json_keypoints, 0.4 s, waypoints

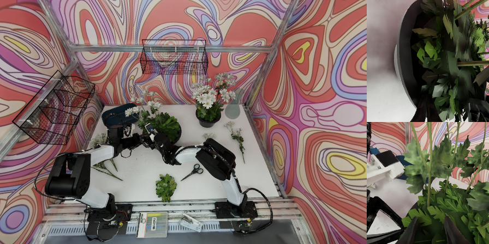R 376 133 139, 81 55 -22, 58 -80 14, 31. L 364 175 90, 55 -64 -54, -5 -67 74, 4. Camera -145 -34 857, 64 -2 -77, -2 -100 1
{"right": {"points": [279.0, 66.9, 166.0, 361.0, 153.2, 135.9, 390.7, 112.2, 143.0]}, "left": {"points": [298.3, 252.1, 154.1, 363.4, 167.2, 98.5, 364.7, 183.2, 80.7]}}

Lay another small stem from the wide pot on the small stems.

{"right": {"points": [278.5, 74.3, 176.3, 361.3, 162.0, 153.6, 391.0, 120.6, 159.7]}, "left": {"points": [291.5, 253.5, 141.9, 352.9, 171.0, 79.0, 352.4, 186.9, 61.9]}}
